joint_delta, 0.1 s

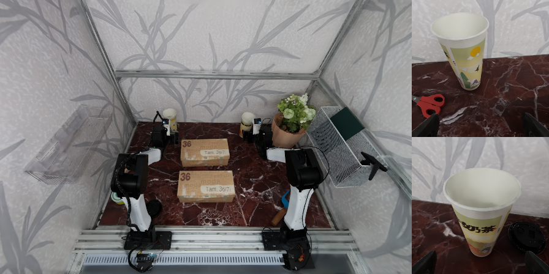R joints 7 117 67 31 -2 -1, 565 -224 125, 93 16 -33, 17 -99 1, 93. L joints -4 108 62 22 2 1, 533 266 134, 90 -9 -42, -10 -99 -1, 87. Camera -139 61 879, 65 -1 -76, 0 -100 1

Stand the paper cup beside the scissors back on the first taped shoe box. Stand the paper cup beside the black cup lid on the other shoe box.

R503515513501515504501 L512572538576489491507
